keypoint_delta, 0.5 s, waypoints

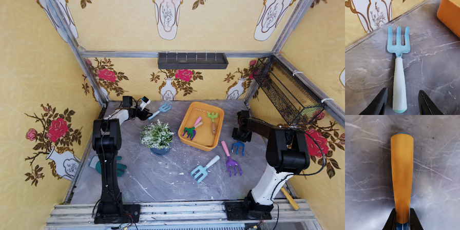R 437 773 448, 27 94 19, 89 -17 -42, 17. L -161 733 632, 65 58 49, 66 -12 -74, 40. Camera 796, 0 77 64, 100 0 0

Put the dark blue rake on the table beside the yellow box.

R501501501486503512519496495 L500500500503500497497501503
